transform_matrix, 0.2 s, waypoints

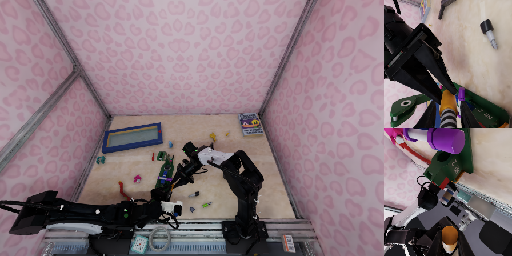R 176 24 111, -51 74 -43, -47 -66 -59, 19. L 144 40 123, 75 -48 -46, -50 5 -86, 31. Camera -114 -80 884, 64 1 -77, 0 -100 -2
right matrix: 0.720 -0.465 -0.515 0.176 0.103 -0.662 0.742 0.024 -0.686 -0.588 -0.429 0.111; gripper: 0.019
left matrix: -0.434 -0.503 0.747 0.144 -0.878 0.050 -0.476 0.040 0.203 -0.863 -0.463 0.123; gripper: 0.031

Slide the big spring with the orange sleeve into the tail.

right matrix: 0.718 -0.461 -0.521 0.176 0.116 -0.659 0.743 0.024 -0.686 -0.595 -0.420 0.111; gripper: 0.000
left matrix: -0.434 -0.507 0.744 0.135 -0.877 0.050 -0.478 0.044 0.205 -0.860 -0.467 0.128; gripper: 0.032
